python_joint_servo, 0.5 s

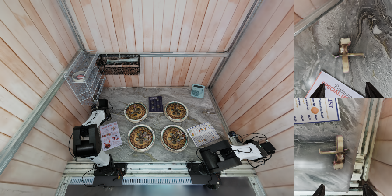R joints -78 64 40 -50 -19 -87, 98 -505 85, 38 -18 -91, 15 -96 25, 48. L joints 8 91 57 -34 -20 -41, 338 412 78, 29 40 -87, 80 -60 -1, 51. Camera -138 49 907, 64 1 -77, 0 -100 -2
right.servo_j([-1.364, 1.123, 0.702, -0.875, -0.336, -1.526])
right.gripper.move(0.048)
left.servo_j([0.145, 1.589, 1.003, -0.597, -0.356, -0.713])
left.gripper.move(0.051)

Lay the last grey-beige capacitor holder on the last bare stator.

right.servo_j([-1.313, 1.193, 0.579, -0.661, -0.316, -1.471])
left.servo_j([0.185, 1.677, 0.920, -0.399, -0.323, -0.626])
left.gripper.move(0.052)
